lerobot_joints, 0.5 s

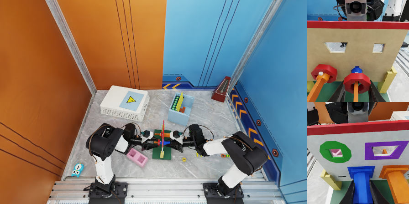R joints 29 96 27 39 -53 -23, 229 -20 89, 6 95 -31, 100 -7 -3, 24. L joints -22 109 26 58 71 23, 233 42 86, -7 -99 -13, -100 7 1, 37. Camera -127 61 900, 64 0 -77, 0 -100 0
{"right_j1.pos": 29.5, "right_j2.pos": 96.5, "right_j3.pos": 26.5, "right_j4.pos": 38.6, "right_j5.pos": -52.7, "right_j6.pos": -23.4, "right_grip.pos": 25, "left_j1.pos": -22.0, "left_j2.pos": 109.0, "left_j3.pos": 26.4, "left_j4.pos": 57.7, "left_j5.pos": 71.2, "left_j6.pos": 22.5, "left_grip.pos": 40}

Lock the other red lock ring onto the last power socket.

{"right_j1.pos": 29.5, "right_j2.pos": 96.5, "right_j3.pos": 26.5, "right_j4.pos": 38.6, "right_j5.pos": -52.7, "right_j6.pos": -23.4, "right_grip.pos": 0, "left_j1.pos": -23.4, "left_j2.pos": 109.7, "left_j3.pos": 26.8, "left_j4.pos": 60.3, "left_j5.pos": 70.1, "left_j6.pos": 20.5, "left_grip.pos": 0}
